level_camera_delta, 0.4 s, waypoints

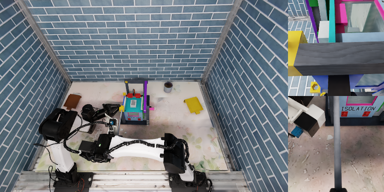R -152 695 282, 3 75 66, 100 -1 -3, 7. L -179 747 512, 89 2 46, -2 100 0, 22. Camera 875, -1 78 63, 100 2 0

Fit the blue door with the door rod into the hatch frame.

R502500535501500501493 L500499499500500500478
